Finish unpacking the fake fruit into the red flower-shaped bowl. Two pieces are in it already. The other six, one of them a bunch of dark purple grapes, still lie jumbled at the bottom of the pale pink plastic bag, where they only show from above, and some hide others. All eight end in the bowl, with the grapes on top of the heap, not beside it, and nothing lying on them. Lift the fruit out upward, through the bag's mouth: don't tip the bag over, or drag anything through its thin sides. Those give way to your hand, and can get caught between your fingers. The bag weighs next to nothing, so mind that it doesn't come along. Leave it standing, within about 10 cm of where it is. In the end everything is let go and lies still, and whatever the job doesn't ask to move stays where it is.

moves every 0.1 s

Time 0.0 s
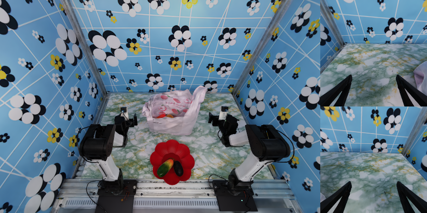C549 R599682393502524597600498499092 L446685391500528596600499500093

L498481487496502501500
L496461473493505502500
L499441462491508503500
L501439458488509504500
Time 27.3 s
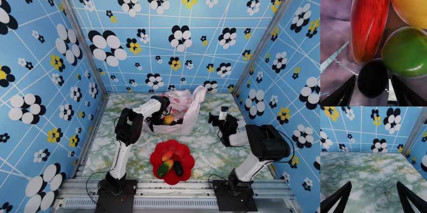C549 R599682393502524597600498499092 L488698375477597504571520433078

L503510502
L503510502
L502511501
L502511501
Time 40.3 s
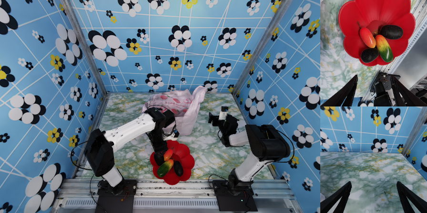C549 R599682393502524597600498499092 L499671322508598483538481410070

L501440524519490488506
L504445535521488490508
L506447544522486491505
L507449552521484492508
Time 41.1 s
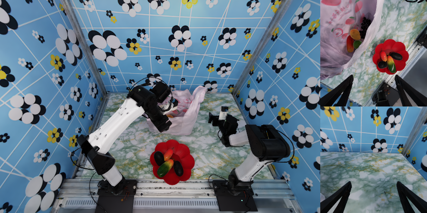C549 R599682393502524597600498499092 L504640346527594519560499420089

L515485557509475491500
L512493543507480493500
L515498546508480492500
L519501551510479490500
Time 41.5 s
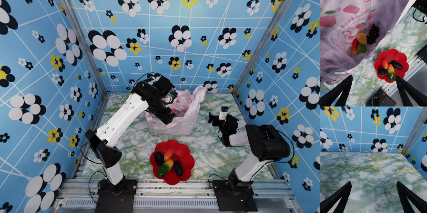C549 R599682393502524597600498499092 L507640354527593525572497431091

L519502551511480490500
L517512551507481494500
L515523548502482498500
L512525544499484500500
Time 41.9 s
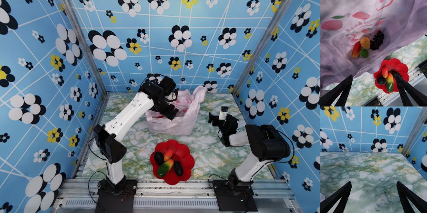C549 R599682393502524597600498499092 L511647363524593527582496442091

L507527540497483502500
L501527534496482503500
L498519527498484503500
L494526522498484504500
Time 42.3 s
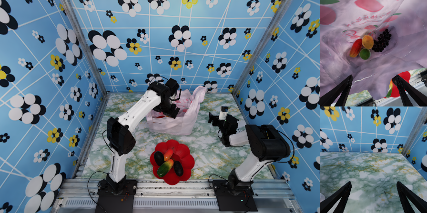C549 R599682393502524597600498499092 L512657369516596521588495453091

L492531520499483504500
L491535520499483505500
L490544521499483505500
L491545522501484505500
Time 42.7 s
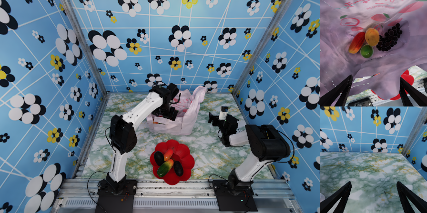C549 R599682393502524597600498499092 L509667369508598516594498465091

L491543521502485505500
L495530522504488503500
L497525523506489502500
L496523522506490502500
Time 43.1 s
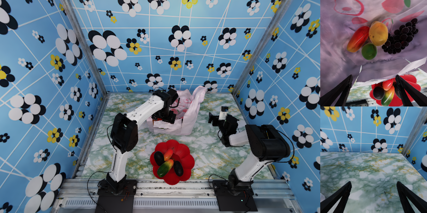C549 R599682393502524597600498499092 L507677370503599514596501473091

L495523520505491502500
L495521519505492502500
L496519519505492502500
L497517517505493502500
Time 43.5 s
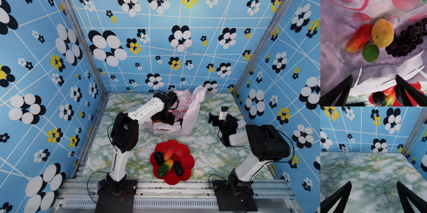C549 R599682393502524597600498499092 L506681371501599514597503477091

L497517517505494502500
L496517516504494502500
L496516516504494503500
L496515516504494503500
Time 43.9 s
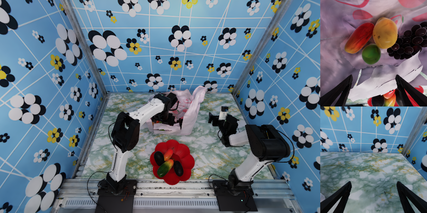C549 R599682393502524597600498499092 L505684371499599513598503480091

L496512516505495502500
L496510515505496502500
L497508515505496502500
L497506515505496501500
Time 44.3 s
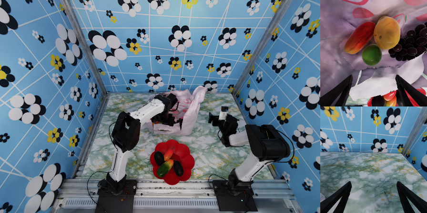C549 R599682393502524597600498499092 L505686371498599514598504480091

L498506515505496501500
L497506515504496501500
L497505513503497501500
L498504509502498501500
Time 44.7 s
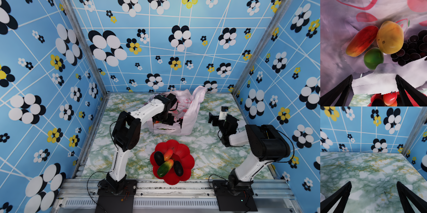C549 R599682393502524597600498499092 L504687374497599516598506483091

L501500505
L502497503
L502497501
L502497500
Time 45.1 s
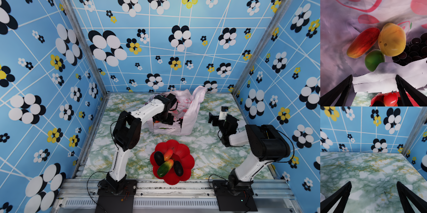C549 R599682393502524597600498499092 L504688375496599517599506484091

L502497500
L502497500
L502497500
L501498500
hold
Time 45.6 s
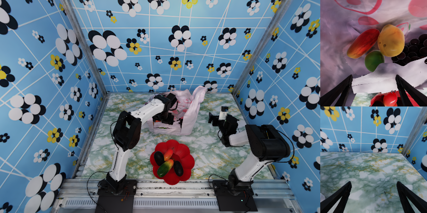C549 R599682393502524597600498499092 L504687375497598517599506484091

hold
hold
L508482503502498497500
L515464508503495495500
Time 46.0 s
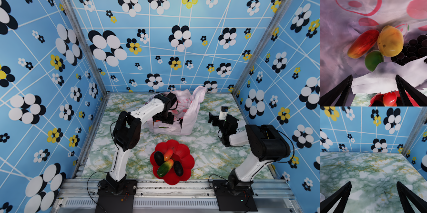C549 R599682393502524597600498499092 L505684376498598519599505485091

L517448506508495492500
L515446498510496492500
L508449485509501494500
L505439483512506494500
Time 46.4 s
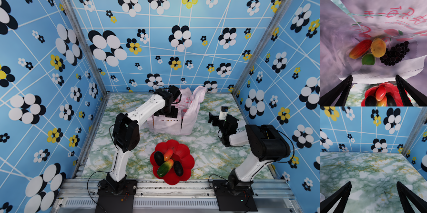C549 R599682393502524597600498499092 L511671377505596528599499487091

L501435488511511495500
L498438492508516497500
L496453495502520501500
L495470492496523504500
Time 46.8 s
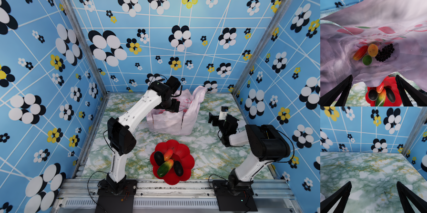C549 R599682393502524597600498499092 L512650377515592537596495473091

L495490492493518505500
L494508492492512506500
L495516491492507505500
L498511493495505503500
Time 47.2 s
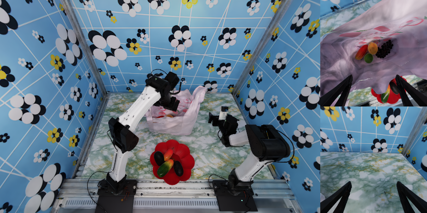C549 R599682393502524597600498499092 L511648376515593532593497464091

L499508496496503502500
L500508497497502501500
L500507498498502501500
L500505500
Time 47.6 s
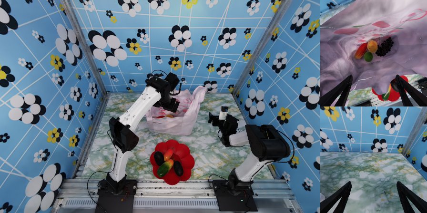C549 R599682393502524597600498499092 L511650374515595529592497462091

L500502501
hold
L501499502
hold
hold
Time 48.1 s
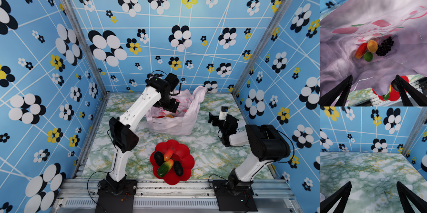C549 R599682393502524597600498499092 L511650374515595529592497461091

hold
hold
hold
hold
L499514503503493501500
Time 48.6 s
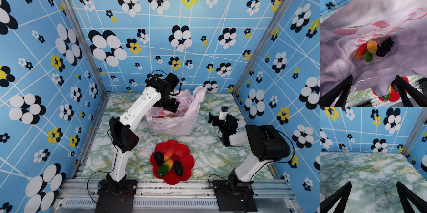C549 R599682393502524597600498499092 L511651375515595529592497461091

L498529506505486501500
L498524506506487501500
L499516511507487499500
L501509514507487498500
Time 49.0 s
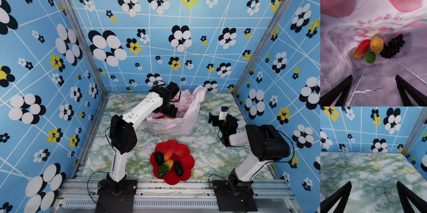C549 R599682393502524597600498499092 L509665376506596528596502472091

L497515510504487499500
L493524506499489501500
L492530504495492502500
L492531503494494503500
